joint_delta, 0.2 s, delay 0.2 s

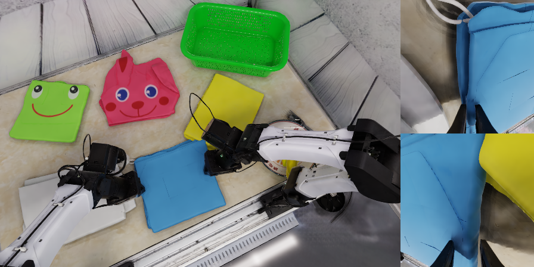R joints 39 77 34 -29 -17 51, 169 -109 29, 6 40 -91, -15 -90 -41, 29. L joints -30 89 47 -39 21 -25, 204 115 32, -6 -37 -93, -12 -92 38, 9. Camera 4 2 809, 34 -15 -93, -42 -91 0

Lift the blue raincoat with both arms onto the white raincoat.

R491477492500485496471 L494485503489514506491
